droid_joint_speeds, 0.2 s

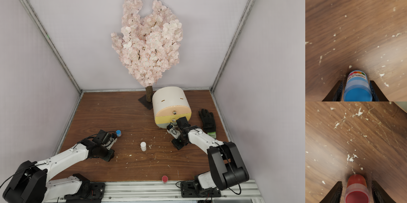R joints 15 83 41 -34 -6 -24, 252 -214 28, 19 16 -97, 64 -77 0, 44. L joints -28 70 30 -37 -1 -2, 188 209 22, 20 -10 -97, -43 -90 0, 43. Camera -121 -76 890, 64 2 -77, -1 -100 -3

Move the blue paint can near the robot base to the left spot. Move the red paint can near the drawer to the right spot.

[-0.01, 0.00, -0.02, 0.01, 0.00, -0.01, 0.61, 0.00, 0.00, 0.00, 0.02, 0.01, 0.03, 0.62]
